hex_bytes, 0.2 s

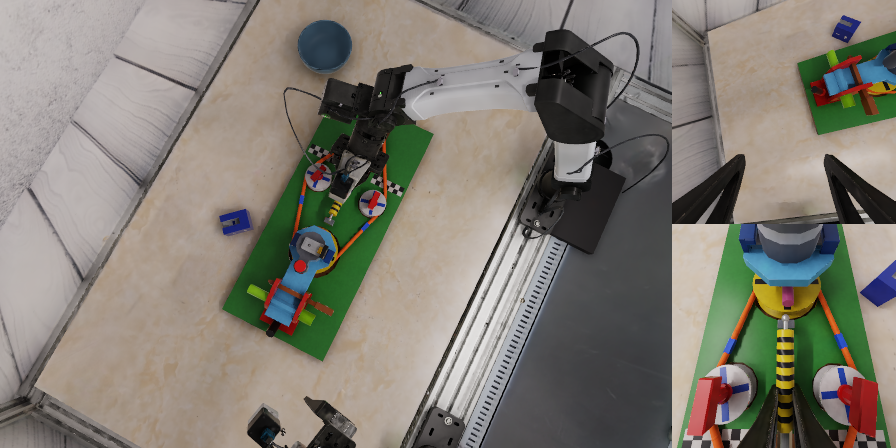R 22 789 180, -29 77 -57, -90 0 44, 15. L -64 632 -220, -48 84 26, 65 14 75, 80. Camera 845, 0 99 13, 100 0 0

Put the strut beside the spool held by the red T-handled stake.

7CD7FC7EC7FC7D980EFFF800800800800800800241
